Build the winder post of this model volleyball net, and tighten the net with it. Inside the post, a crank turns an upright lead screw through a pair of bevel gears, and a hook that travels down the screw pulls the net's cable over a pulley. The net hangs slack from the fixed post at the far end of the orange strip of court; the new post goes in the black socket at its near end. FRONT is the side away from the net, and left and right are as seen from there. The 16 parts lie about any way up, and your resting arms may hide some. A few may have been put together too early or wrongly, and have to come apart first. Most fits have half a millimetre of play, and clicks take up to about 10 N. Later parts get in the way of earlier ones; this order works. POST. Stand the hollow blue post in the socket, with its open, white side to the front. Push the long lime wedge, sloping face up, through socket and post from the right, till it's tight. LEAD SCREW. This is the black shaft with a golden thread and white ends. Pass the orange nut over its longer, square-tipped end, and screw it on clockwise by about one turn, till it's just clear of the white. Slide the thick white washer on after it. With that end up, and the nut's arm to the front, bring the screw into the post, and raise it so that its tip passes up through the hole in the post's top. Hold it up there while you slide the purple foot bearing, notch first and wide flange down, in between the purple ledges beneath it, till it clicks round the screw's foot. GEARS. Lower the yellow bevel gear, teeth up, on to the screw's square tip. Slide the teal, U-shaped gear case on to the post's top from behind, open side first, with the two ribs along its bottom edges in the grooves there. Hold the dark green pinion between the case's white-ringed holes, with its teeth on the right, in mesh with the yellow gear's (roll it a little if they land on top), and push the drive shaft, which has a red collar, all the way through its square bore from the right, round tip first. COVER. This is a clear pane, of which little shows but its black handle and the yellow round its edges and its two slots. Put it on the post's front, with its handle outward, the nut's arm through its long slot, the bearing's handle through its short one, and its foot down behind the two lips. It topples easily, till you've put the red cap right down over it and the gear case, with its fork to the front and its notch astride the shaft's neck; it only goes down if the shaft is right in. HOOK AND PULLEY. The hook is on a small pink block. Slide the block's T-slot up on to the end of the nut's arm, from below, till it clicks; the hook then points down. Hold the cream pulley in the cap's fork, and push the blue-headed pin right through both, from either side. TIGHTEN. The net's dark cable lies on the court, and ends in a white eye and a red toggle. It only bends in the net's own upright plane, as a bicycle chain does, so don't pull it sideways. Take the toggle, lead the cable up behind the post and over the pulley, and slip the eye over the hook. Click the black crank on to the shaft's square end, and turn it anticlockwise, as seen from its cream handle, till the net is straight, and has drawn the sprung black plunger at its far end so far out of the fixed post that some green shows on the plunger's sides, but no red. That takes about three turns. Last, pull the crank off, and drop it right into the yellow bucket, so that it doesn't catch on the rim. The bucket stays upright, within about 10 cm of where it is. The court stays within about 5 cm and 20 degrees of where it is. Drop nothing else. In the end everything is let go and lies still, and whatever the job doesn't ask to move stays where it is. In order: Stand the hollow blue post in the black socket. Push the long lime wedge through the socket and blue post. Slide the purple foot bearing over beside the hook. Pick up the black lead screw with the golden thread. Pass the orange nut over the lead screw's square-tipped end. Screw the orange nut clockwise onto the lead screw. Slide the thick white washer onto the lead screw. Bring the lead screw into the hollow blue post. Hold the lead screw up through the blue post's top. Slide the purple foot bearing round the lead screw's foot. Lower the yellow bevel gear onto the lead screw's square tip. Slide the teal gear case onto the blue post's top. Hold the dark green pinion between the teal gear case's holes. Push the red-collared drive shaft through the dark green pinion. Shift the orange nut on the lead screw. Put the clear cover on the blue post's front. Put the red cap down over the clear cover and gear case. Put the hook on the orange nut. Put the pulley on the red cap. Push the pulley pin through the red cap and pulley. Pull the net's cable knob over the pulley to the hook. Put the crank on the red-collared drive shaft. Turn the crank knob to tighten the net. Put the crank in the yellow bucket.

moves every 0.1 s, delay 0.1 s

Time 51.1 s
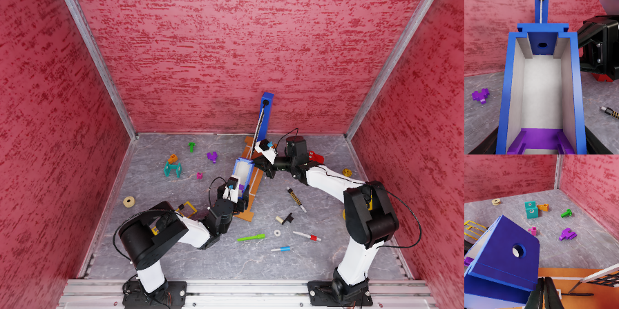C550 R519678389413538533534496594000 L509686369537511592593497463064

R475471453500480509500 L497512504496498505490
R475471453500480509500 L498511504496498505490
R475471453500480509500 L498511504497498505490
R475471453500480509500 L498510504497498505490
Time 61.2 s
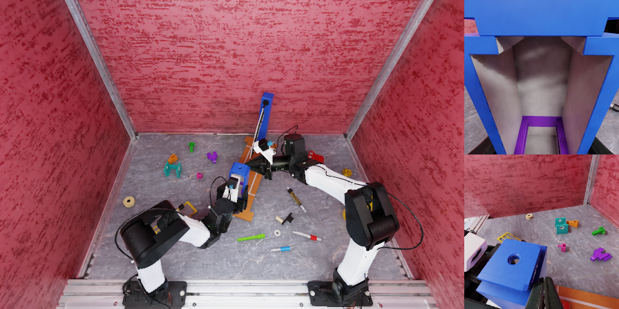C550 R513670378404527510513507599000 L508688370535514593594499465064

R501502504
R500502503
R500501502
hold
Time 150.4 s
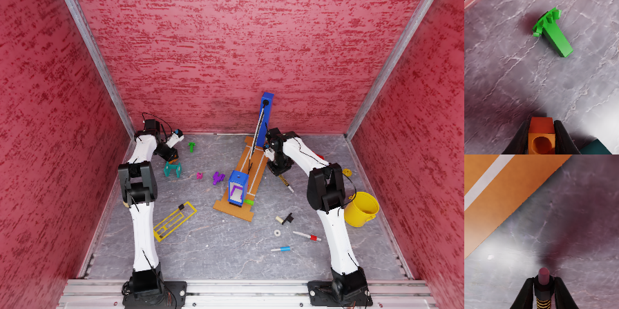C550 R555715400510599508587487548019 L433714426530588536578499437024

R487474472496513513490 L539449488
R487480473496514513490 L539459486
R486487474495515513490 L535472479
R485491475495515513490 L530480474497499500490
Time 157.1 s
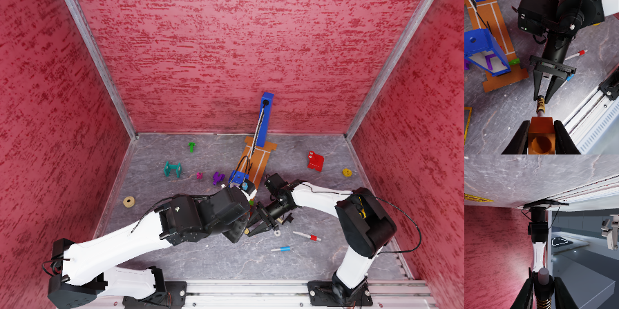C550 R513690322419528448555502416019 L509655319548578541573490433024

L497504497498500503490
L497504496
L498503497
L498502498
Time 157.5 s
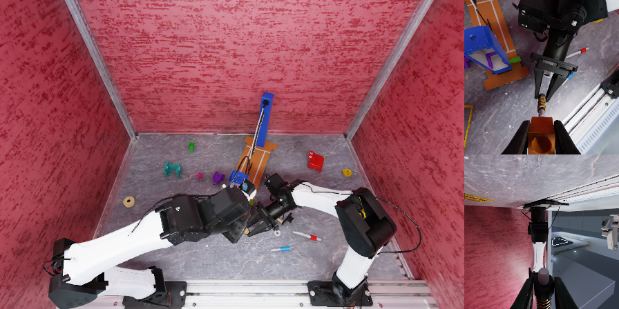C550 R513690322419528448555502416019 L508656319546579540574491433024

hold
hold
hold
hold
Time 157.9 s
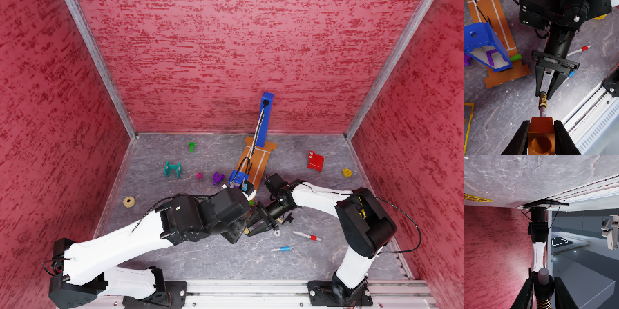C550 R513690322419528448555502416019 L507656319545580540574491433024

L501502500
L502504500
L502507501
L502509503
L504514503
L506518503
L506519503
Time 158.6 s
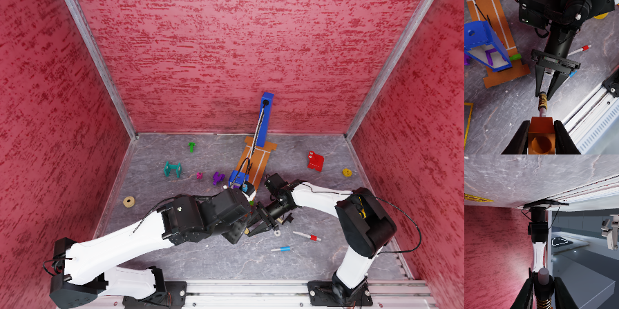C550 R513690322419528448555502416019 L508658319545580540574491434024

L506517503
L506513503
L506511503
L506511503
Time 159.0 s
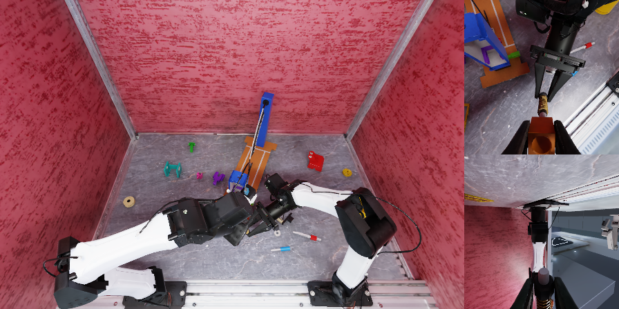C550 R513690322419528448555502416019 L509662319544580540574492434024

L505511503
L504511503501502499490
L504510503
L503509502
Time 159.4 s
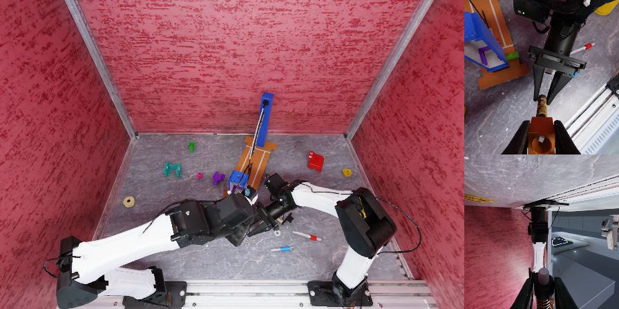C550 R513690322419528448555502416019 L510664320545580540574491434024

L502506502
L502505501
L501505501
L500505501
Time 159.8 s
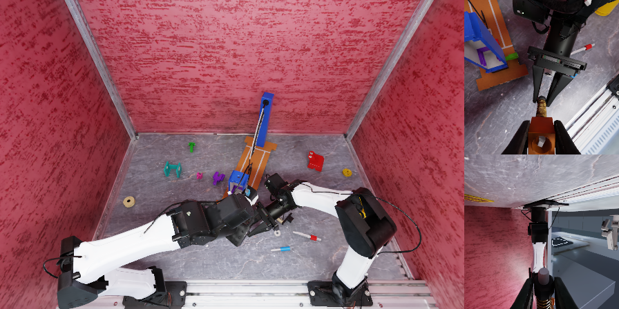C550 R513690322420528448555502416019 L510665320546580540574491434024

L500505501
L500504500
hold
hold
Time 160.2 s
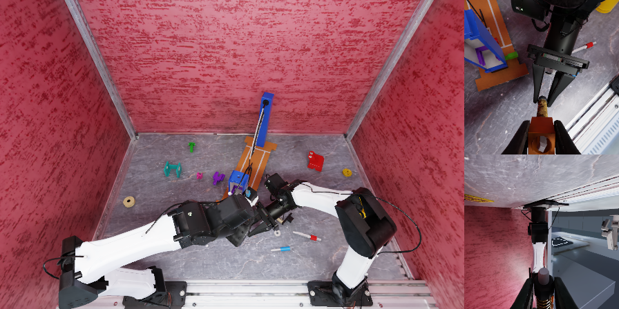C550 R513690322420528448555502416019 L510667320545580539573492433024

L500498500
L499498500
L499498500
hold
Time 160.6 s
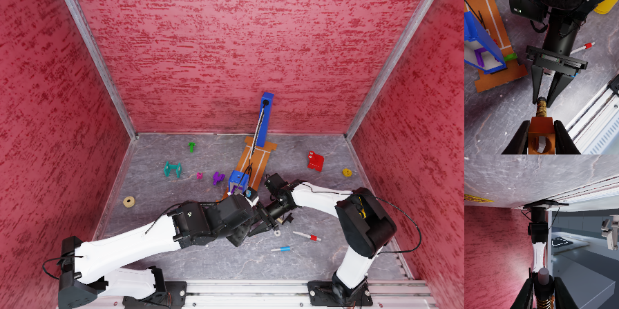C550 R513690322420528448555502416019 L510666320546579539573491432024

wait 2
L500503501
L500505501
L501505501
L501503500
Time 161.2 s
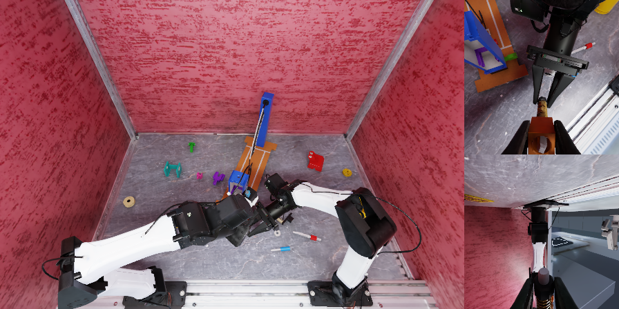C550 R513690322420528448555502416019 L510667321546580539573491432024

hold
hold
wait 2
L501503501
L502505501
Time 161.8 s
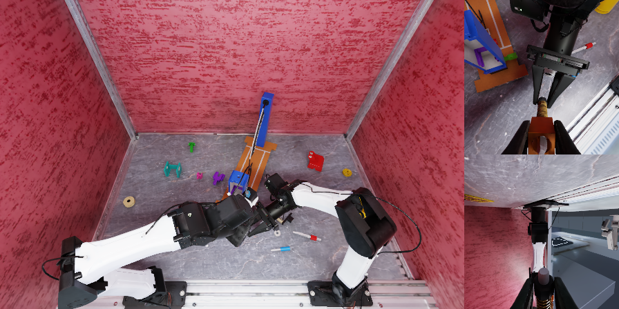C550 R513690322420528448555502416019 L510667321546579540573491432024

L502506501
L502506501
L503506502
L503507502
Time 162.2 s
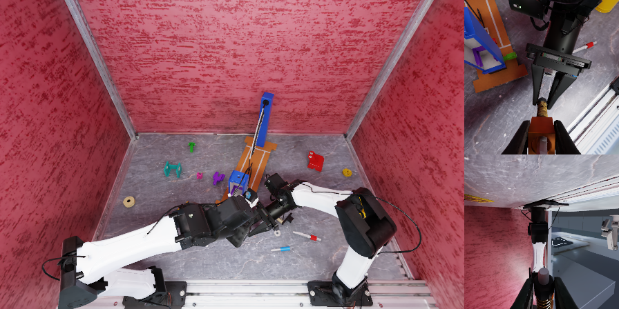C550 R513690322420528448555502416019 L511669321546579540573491432024

L503507502
L503507502
L502505502
L502504501
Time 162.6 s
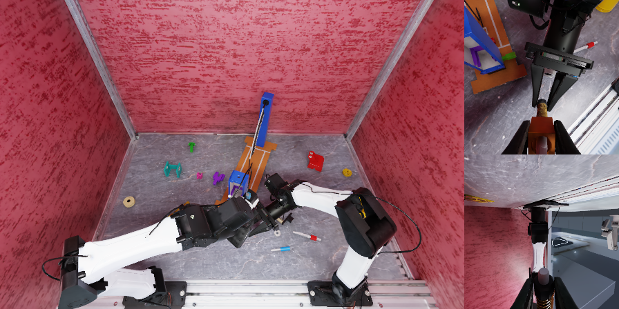C550 R513690322420528448555502416019 L511671321546579540573491432024

L502503501
L501503501
L501503501
L501503501
L501502501
L501502501
L501502501
hold
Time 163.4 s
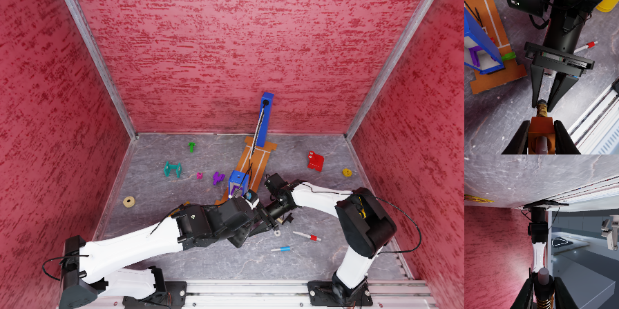C550 R513690322420528448555502416019 L511671321546579539573491432024

hold
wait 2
L500499500500500500514
L500499500500500500512
L500499500500500500511
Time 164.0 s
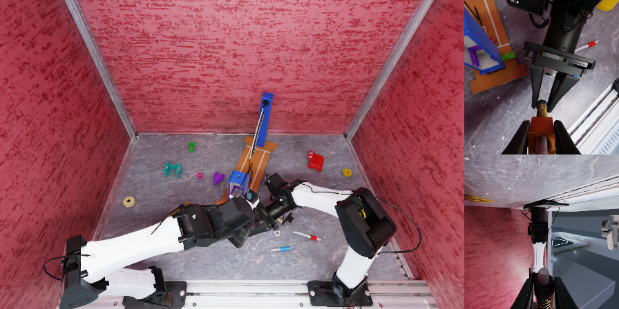C550 R513690322420528448555502416019 L512671321546579539573491432035

hold
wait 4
L498496497
L496491494
L491483490
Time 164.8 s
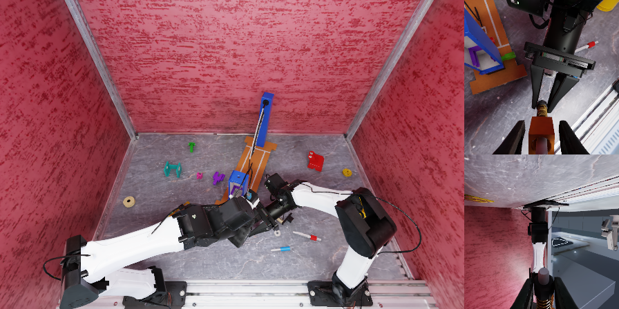C550 R513690322420528448555502416019 L511671321546580539573491432035

L486475487
L483471485
L480470485
L483480490
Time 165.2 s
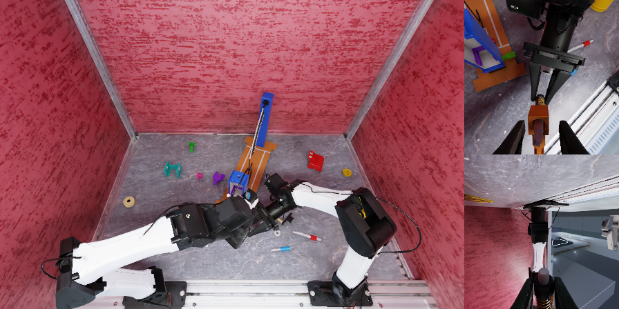C550 R513690322420528448555502416019 L509664318547579539572491431035

L486490494500497501500
L490497497500497502500
L492497498
L494496498
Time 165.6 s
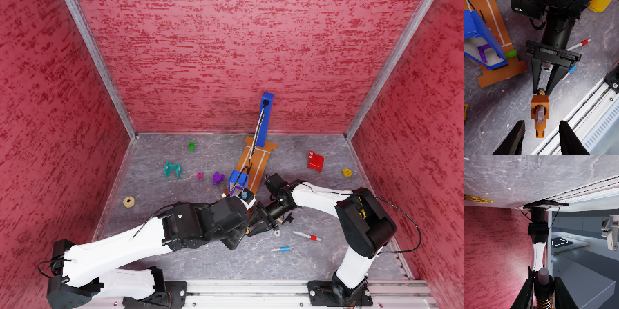C550 R513690322420528448555502416019 L507663317546580539572491431035

L495495499
L496495499
L497495500
L498496500
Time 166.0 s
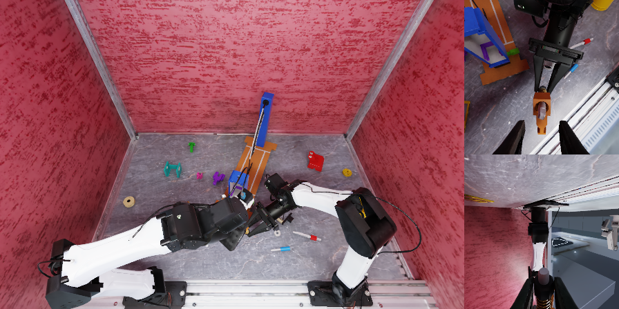C550 R513690322420528448555502416019 L506662316545580539573492432035

hold
hold
hold
hold
L505502489495502505465
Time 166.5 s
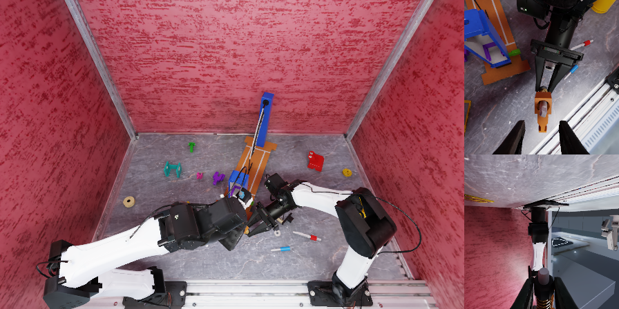C550 R513690322420528448555502416019 L506661317545580540574492433035

L509503479491503509465
L512510481486503514484
L510522487482502519500
L508536492481502521500
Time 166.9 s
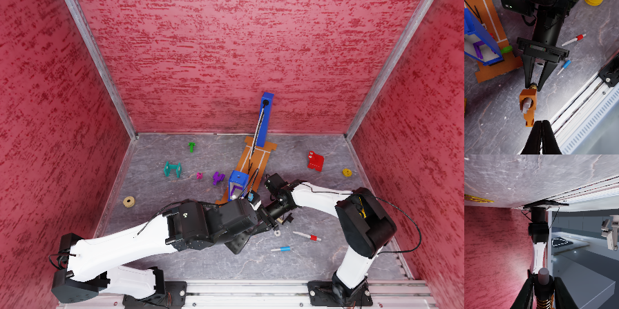C550 R513690322420528448555502416019 L510660312542584534572492431000

L508543494481503520500
L504541495485503514500
L503535497490502508500
L494525494494503504500
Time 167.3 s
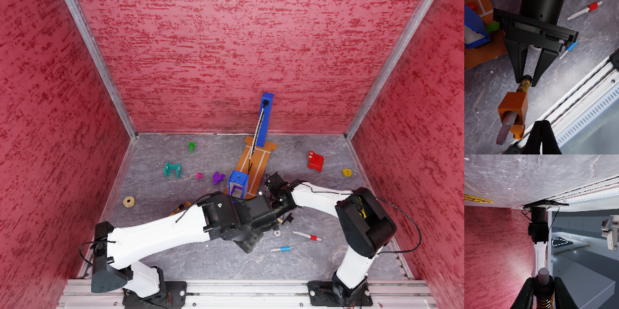C550 R513690322420528448555502416019 L513670312527594521573494432000

L487523491496503503500
L480518496497502502500
L477511501
L479507509
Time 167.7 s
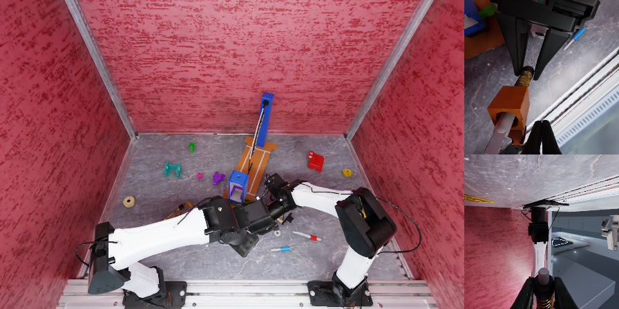C550 R513690322420528448555502416019 L509675311523596518573495432000

L480509513498502500500
L483510515497503501500
L485510516497504501500
L491507518498504501500
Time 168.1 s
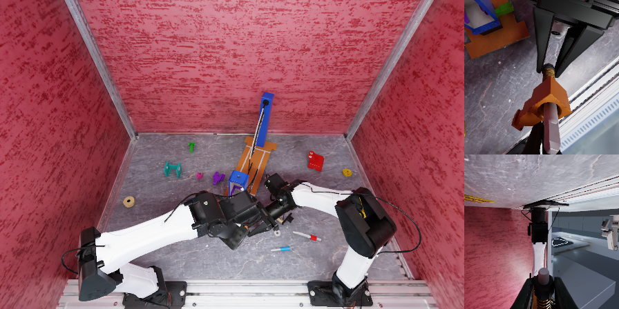C550 R513690322420528448555501416019 L503675316524595519574494433000

L496506519498505501500
L505503518498505501500
L513501518498505500500
L519500518498504500500
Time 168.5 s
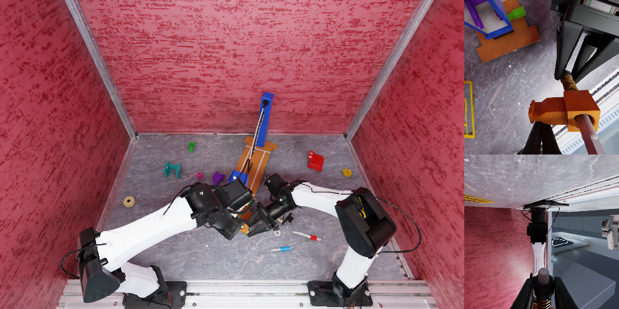C550 R513690322420528448555501416019 L501675323523595519574495433000

L519500517497504500500
L520500515497503500500
L520500513497503500500
L522501506496503501500
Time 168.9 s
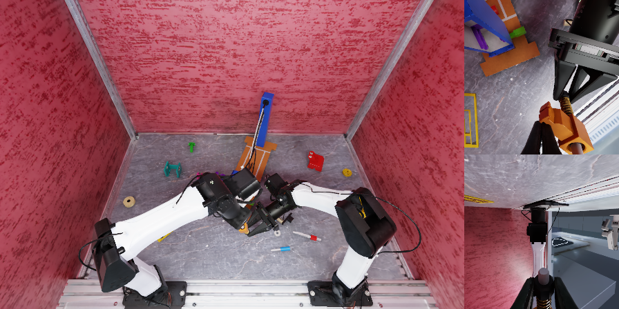C550 R513690322420528448555501416019 L508672329525595520573495432000

L523502501496503502500
L523504492496503502500
L521506485496502502500
L518508480495501502500
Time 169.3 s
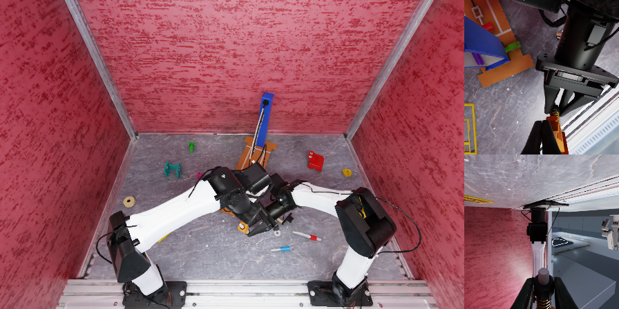C550 R513690322420528448555501416019 L515670330526595519572494430000

L516508481496500503500
L512511480496499503500
L508512478497498503500
L500514478497498503500
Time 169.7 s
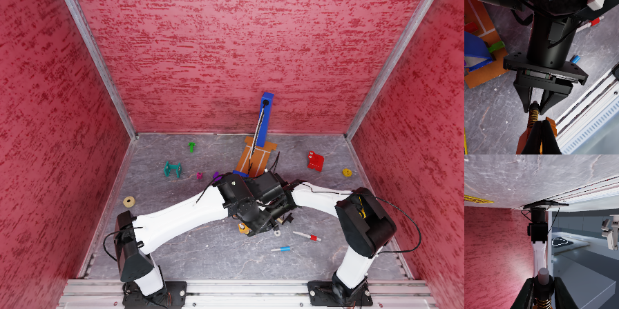C550 R513690322420528448555501416019 L521670324527595517570493429000

L493517479497498503500
L485518480498497503500
L483514481
L482511483
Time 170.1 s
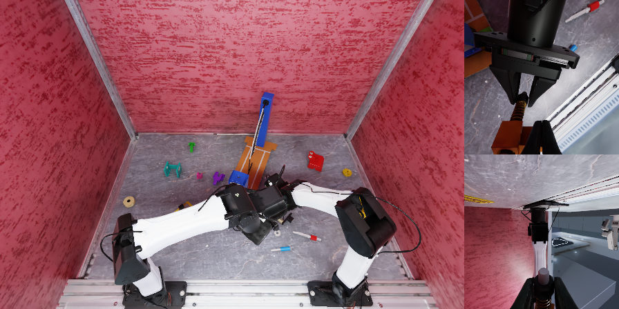C550 R513690322420528448555501416019 L519674316524596515570494429000

L482511485
L484498489
L487484492
L488473493
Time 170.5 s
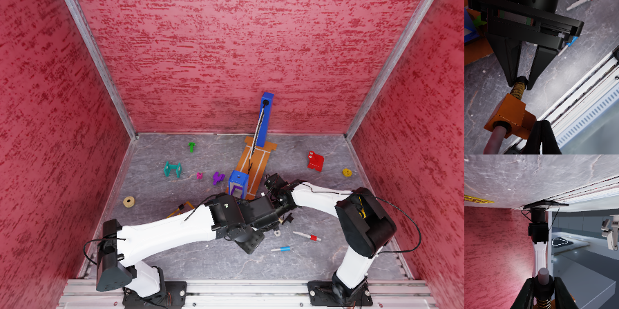C550 R513690322420528448555501416019 L514674312525595516571493430000

L487467493
L486478493499500503500
L487492495498500504500
L488503496498500505500
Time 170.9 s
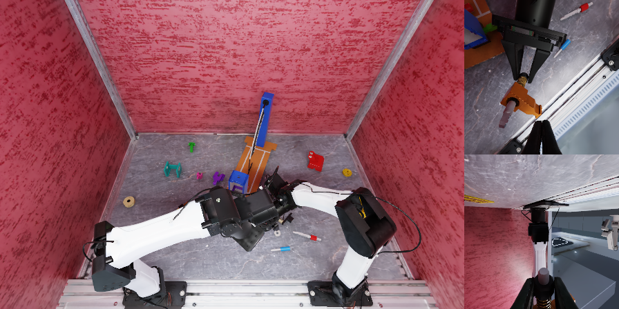C550 R513690322420528448555501416019 L513664310528595517571492430000

L492505497498500504500
L494504498498500503500
L495504498
L496504499
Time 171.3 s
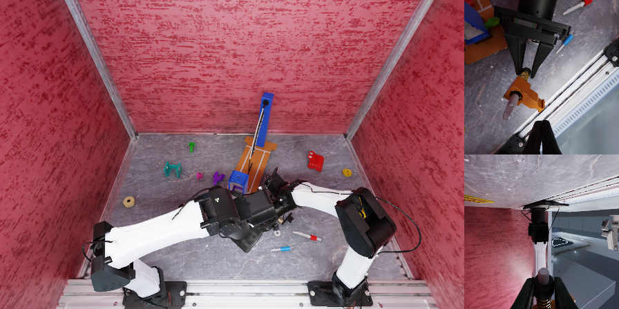C550 R513690322420528448555501416019 L512664310526595517571493430000

L498503499
L499503499
L499503498
L500503498
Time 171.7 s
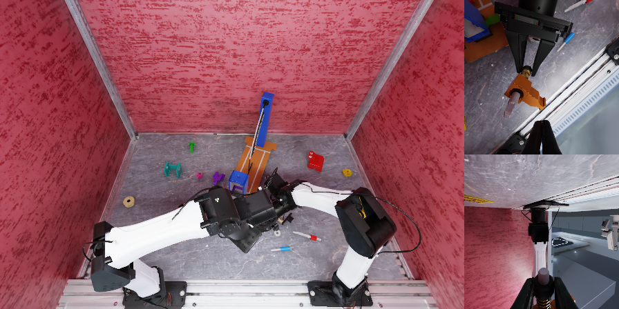C550 R513690322420528448555501416019 L511664310525596516571493430000

L500503498
L500502499
hold
hold
hold
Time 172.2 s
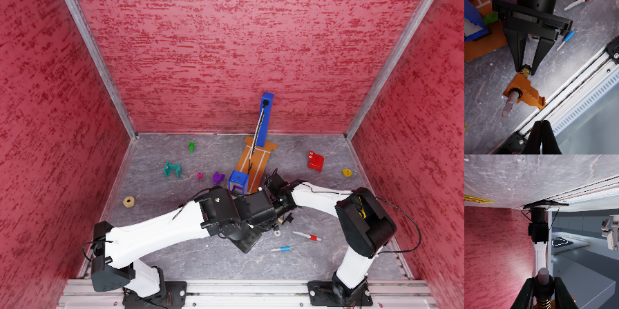C550 R513690322420528448555501416019 L511665309524596515571493430000

hold
R507497512500502500490
R515493525500504500490
R515494525499504500490
R519494526498505499490
R521494522496504498490
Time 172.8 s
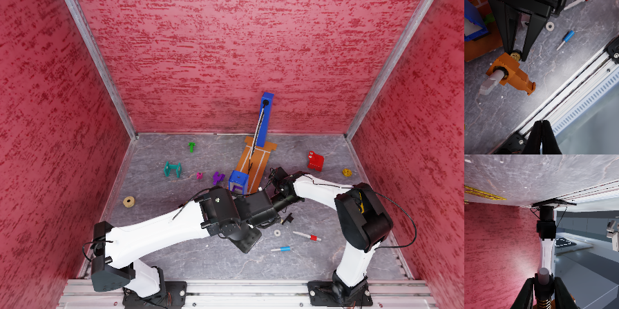C550 R516688331417528452551505414019 L511665309524596515571493430000

R523492527496505498490
R527490530496506498490
R529490528495507498490
R529490524494507498490
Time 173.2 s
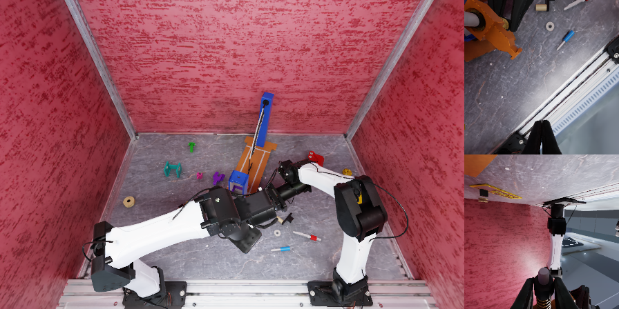C550 R522684342413527459544506411019 L511665309524596515571493430000

R530488521494508497490 L506507505499499501540
R532487519494509497490 L513513510499498502540
R533485518494510497490 L519519514498497503536
R535484516494512497490 L526525519497497504511
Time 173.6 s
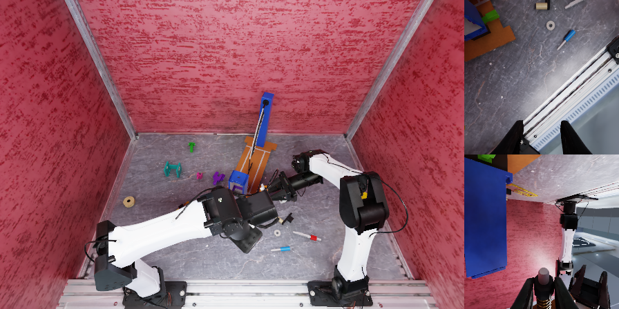C550 R533679353408526470532507406019 L513668310521597514572494431043

R536483513494513497490 L531525521497496503506
R535481511494514498490 L535522522497496502500
R535475508495515498490 L537521522497496501500
R534471505496515498490 L537521523497497501500
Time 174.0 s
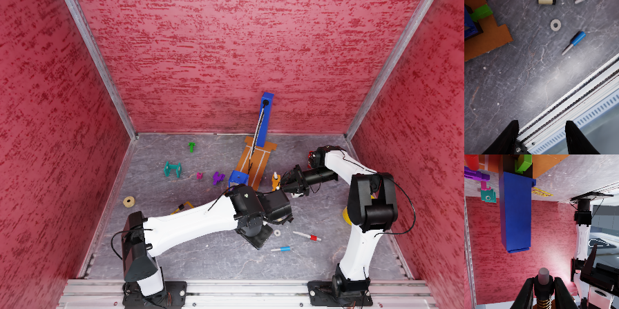C550 R543676360405525483519505402019 L519677315513599511574497433048

R533471503495515499490 L534522523497496501500
R533473503494516499490 L533523522497496501500
R533476503493516500490 L533524522497496502500
R532476503494516500490 L533524522497496502500
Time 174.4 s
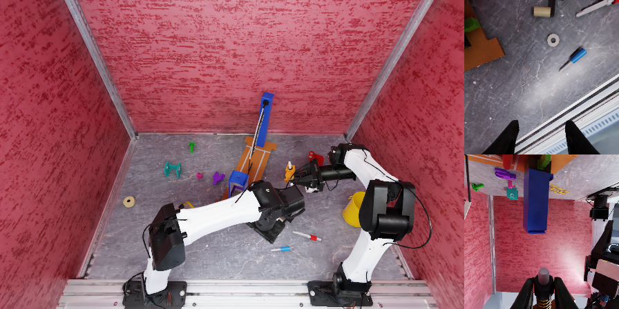C550 R555668364404526499502506400019 L529686321509599507576498435048

R532476504495517501490 L532526522496495503500
R532476505495517501490 L528527521495495505500
R531476506496517501490 L526527520495495505500
R525481505496514501490 L518529515495495506500
